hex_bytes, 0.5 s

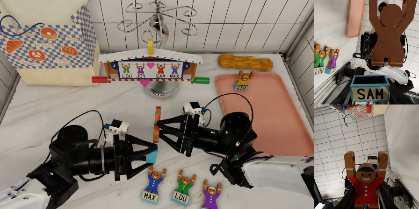R 15 530 279, -97 1 25, -5 98 -21, 35. L -11 535 210, 97 17 18, 13 -96 25, 47. Camera 714, 1 83 56, 100 -1 0

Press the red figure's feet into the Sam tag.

7FD8088007F5804802FFF85B80381A80A7F9804F8B
